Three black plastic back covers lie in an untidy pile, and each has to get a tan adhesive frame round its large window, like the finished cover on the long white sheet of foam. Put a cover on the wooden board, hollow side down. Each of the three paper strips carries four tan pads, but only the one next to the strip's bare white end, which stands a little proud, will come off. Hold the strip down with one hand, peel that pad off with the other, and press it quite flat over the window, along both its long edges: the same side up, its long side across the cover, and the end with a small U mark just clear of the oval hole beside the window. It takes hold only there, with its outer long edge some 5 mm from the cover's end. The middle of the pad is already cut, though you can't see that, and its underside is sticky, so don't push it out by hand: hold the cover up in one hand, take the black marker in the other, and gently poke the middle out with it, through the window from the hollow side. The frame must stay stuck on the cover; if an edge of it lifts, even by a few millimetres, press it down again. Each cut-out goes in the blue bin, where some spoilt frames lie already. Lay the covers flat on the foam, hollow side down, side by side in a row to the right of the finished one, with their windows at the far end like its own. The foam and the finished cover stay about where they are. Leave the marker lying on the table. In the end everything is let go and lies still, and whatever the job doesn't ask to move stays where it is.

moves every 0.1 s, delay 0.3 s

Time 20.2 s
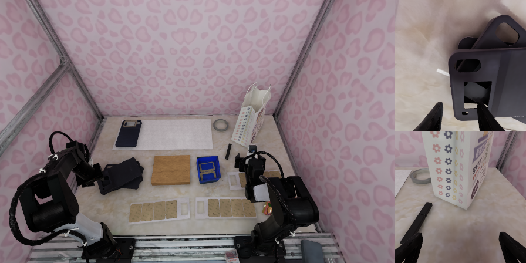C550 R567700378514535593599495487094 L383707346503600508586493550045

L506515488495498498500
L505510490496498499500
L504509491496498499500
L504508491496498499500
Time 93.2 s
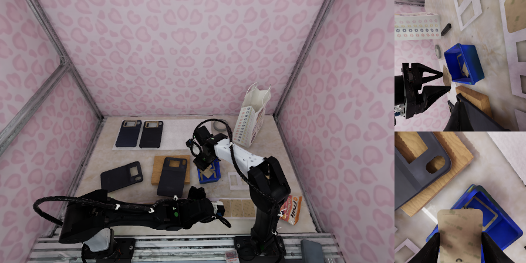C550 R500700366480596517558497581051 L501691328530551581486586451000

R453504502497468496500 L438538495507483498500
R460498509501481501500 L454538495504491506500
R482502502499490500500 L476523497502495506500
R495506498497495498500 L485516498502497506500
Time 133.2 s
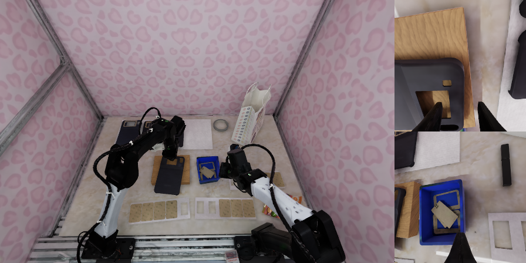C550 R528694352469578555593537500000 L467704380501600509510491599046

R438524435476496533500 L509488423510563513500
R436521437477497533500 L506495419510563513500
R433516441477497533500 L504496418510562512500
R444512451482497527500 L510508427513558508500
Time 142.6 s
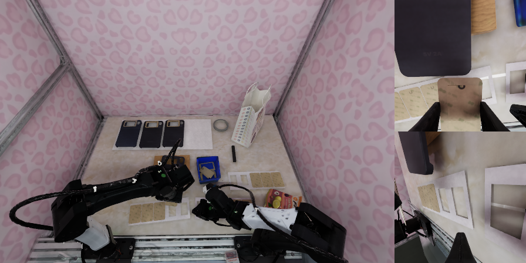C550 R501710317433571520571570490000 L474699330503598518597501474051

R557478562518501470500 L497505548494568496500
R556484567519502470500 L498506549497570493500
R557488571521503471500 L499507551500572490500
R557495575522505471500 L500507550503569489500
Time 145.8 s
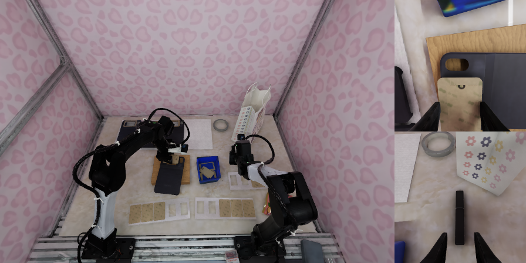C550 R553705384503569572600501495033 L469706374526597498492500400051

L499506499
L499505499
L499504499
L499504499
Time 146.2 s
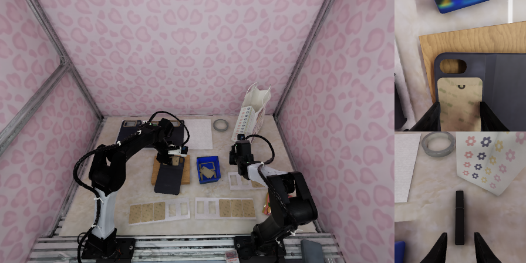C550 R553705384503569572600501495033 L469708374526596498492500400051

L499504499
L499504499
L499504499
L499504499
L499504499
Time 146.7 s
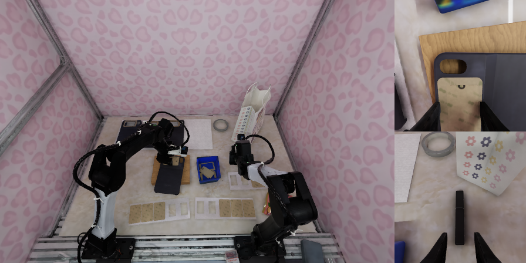C550 R553705384503569572600501495034 L469708374527596499492501400051

L499504499
L499504499
L499504499
L499504499
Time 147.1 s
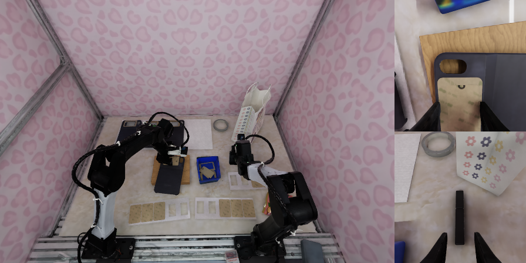C550 R553705384503569572600501495034 L469708374527596499493502400051

L499504499
L499502499500500501514
L499501499500500501508
L499498498
L498495496
L498494497
L498492497
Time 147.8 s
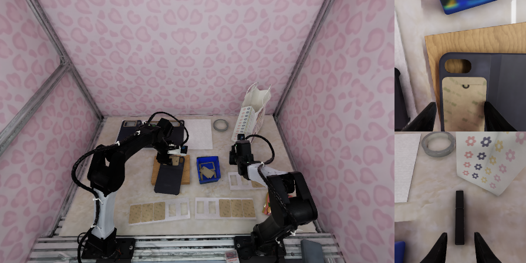C550 R553705383503569572600501494034 L469708375528596501493503400059

L499492498
L499492498
L499492498
L499492498
L499492498
L499492498
L500492500
L500494502
L500497502
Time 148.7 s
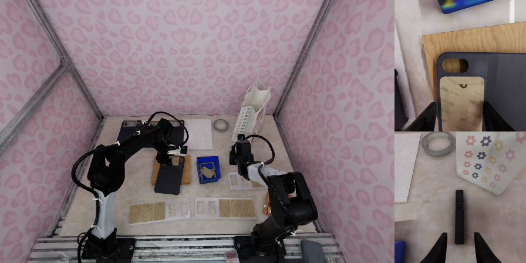C550 R553705383503569572600501494034 L469707374527596499493501400059

hold
hold
hold
hold
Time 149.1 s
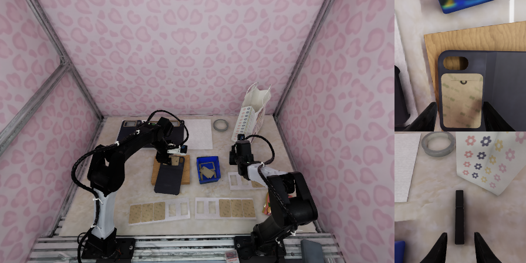C550 R553705383503569572600501494034 L468706374526596500493501400059

L501499500500500500483
L501499498499500500483
L501500497499500501491
L501503496498500502500
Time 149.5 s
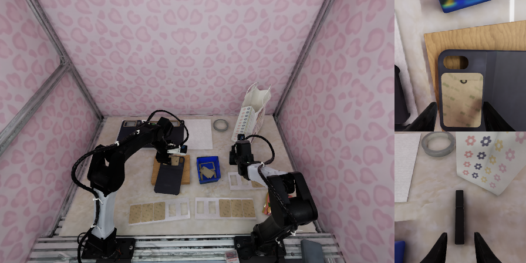C550 R553705383503569572600501494034 L468706375526597500493502400055

L501506496
L502509497
L502510498
L502511498
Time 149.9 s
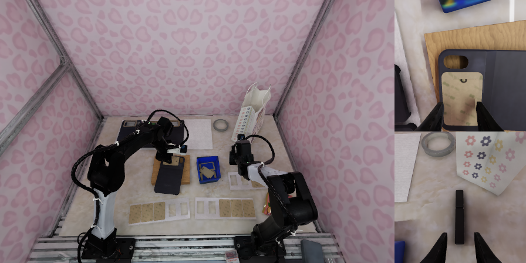C550 R553705383503569572600501494034 L468705374525597500493502400043

L502507498499499500500
L502502498500499498500
L503489499505499496500
L504476500510498494500
L503462496520495495500
L503449496530493496500
L498446482543487499500
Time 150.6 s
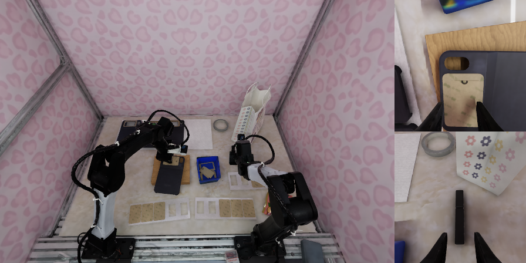C550 R553705383503569572600501494034 L468705374526597502493503400043

L494449473553482502500
L487461456558478504500
L485466452562475504500
L485473451567472495500
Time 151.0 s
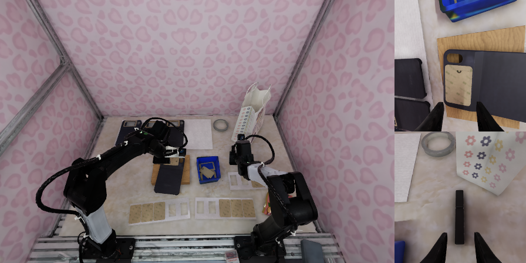C550 R553705383503569572600501494034 L467693363523591533497535406043

L484476451571469485500
L490511458548483492500
L496541463523495503500
L498531481510496502500
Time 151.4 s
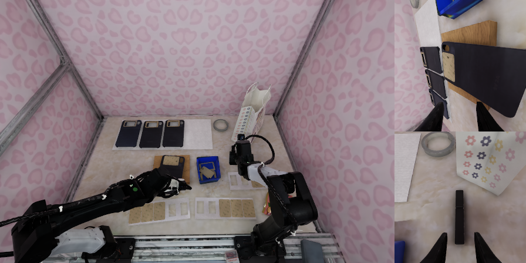C550 R553705383503569572600501494034 L466693338514560579496580440043

L495515495505495499500
L495496503506493492500
L496493504505494492500
L496495503504495494500
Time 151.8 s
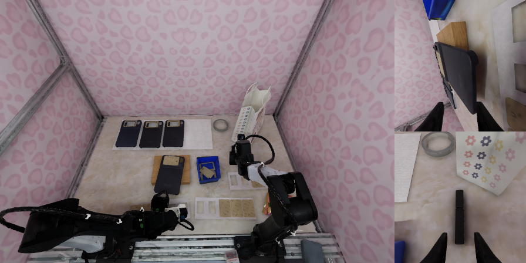C550 R553705383503569572600501494034 L466705328510547587487588454043

L496496502504496495500
L496497501503497497500
L496499500502498498500
L497500500
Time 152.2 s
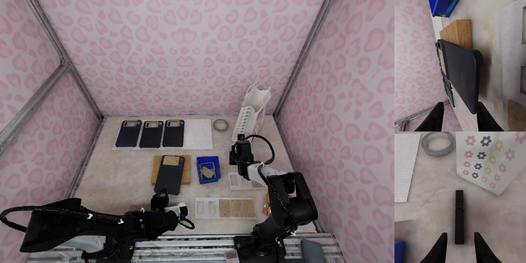C550 R553705383503569572600501494034 L466704329510544589493590456043

hold
hold
hold
hold
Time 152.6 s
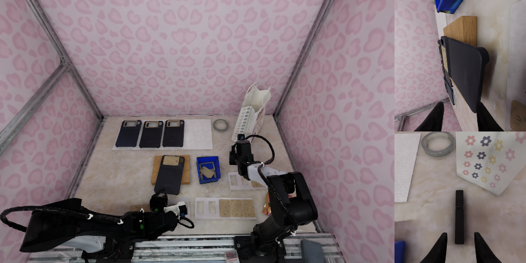C550 R553705383503569572600501494034 L465704329509542590496591458043

R500502502 L502501500501501499500
R500504503502500500500 L504502501503501498500
R498513505 L507509503503501496500
R498523506502501501500 L510516504503502496500
R498530506 L510517509503502498500
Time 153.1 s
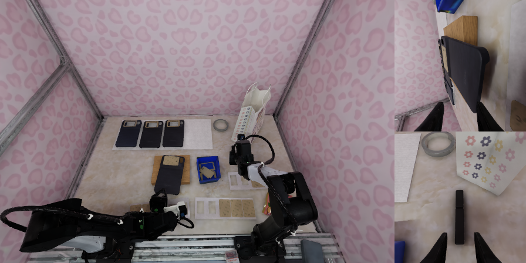C550 R553705384503569573600501494034 L465704329509541591498591459043

R499532505 L510513514504501499500
R499524505 L511507521503502499500
R499519504503500500500 L510506526502503500500
R500518500500500500500 L508505524501503501500
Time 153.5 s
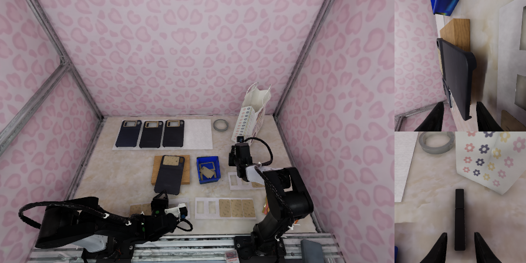C550 R553712384503568573600502494034 L466710330511539592497592461043

R501521496497500499500 L508504520500503501500
R501516497496500499500 L507498513502504501500
R500513497497500499500 L506493509503503501500
R500511498 L505485506506503500500
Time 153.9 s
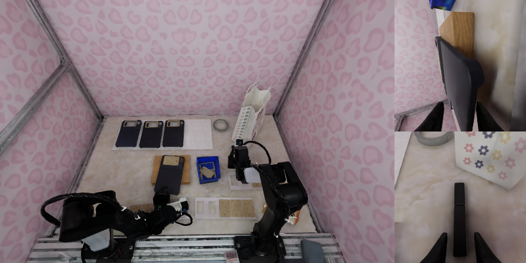C550 R553717384503567574600502494034 L466712337508537593497593463043

R500511498 L503480505508502500500
R500511498 L501471505512501500500
R500511497 L501464505514500500500
R500509497 L502469503511500499500
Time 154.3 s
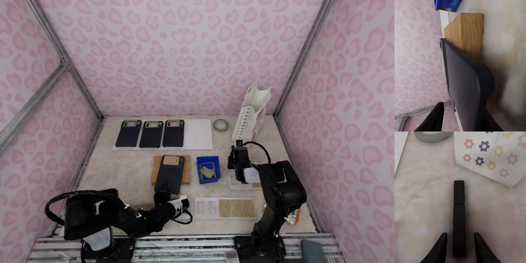C550 R553717385504568574600502494034 L466709339509533594496594467043

R500505498 L503477502507501498500
L504486501504501498500
L504493501
L504495500
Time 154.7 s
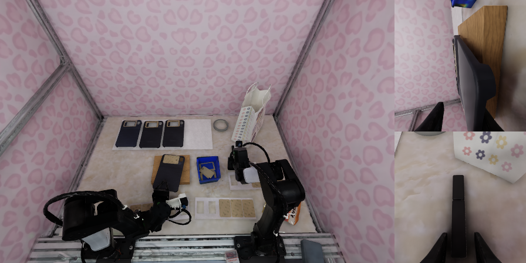C550 R553720384504569572600501494034 L465702340508523597497597477043

L504496500
L504497500
L504497500
L503498500
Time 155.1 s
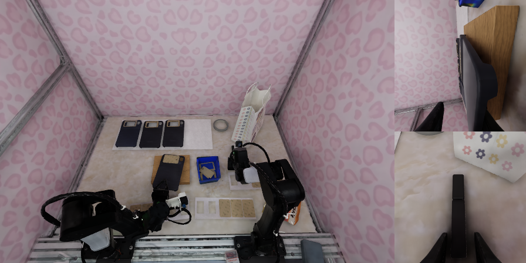C550 R553720384504569572600501494034 L465701340508522597497598478043

L503499500
L502499500
L502500500
hold
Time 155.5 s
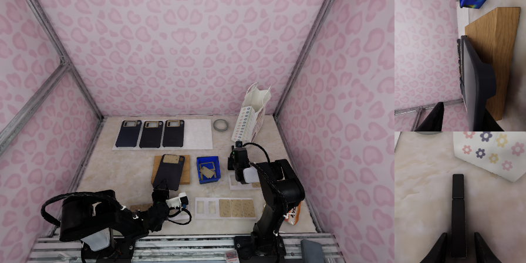C550 R553720384504569572600501494034 L466700340509521597497598479043

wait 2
R500500500500500501495 L501500500500501500495
R499500500500500501495 L501500500500501500495
R499500500500500500490 L500500500500501500490
R500500501500500500490 L500501500500500500490
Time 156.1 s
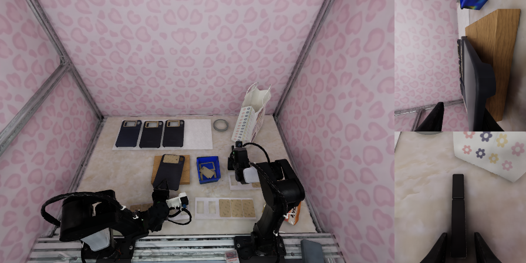C550 R553720384504569572600501494032 L466700340509521597497598479041

R500499501500500500490 L499501500500500500490
R500499501500500500490 L499501500500500501490
R500500500500500500491 L498501500500500501490
R500500500500500500492 L498502500500500501490
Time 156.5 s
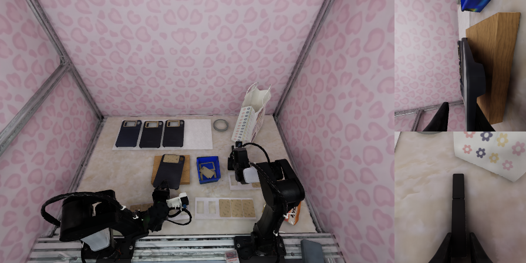C550 R553720384504569572600501494019 L467700340510521597498598479027

R500499500500500500495 L498502500500499501491
R500500500500500500495 L499501501500499501492
R500499501500500500505 L499501501499499501494
L499501501499499501495
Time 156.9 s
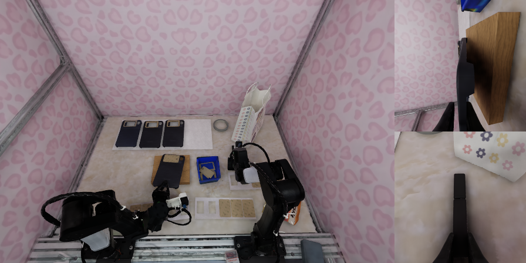C550 R553720384504569572600501494016 L467700340511521597497598479013

L499501501499499501495
L500501501499499501495
L500501500500499501495
L498503499498499502505
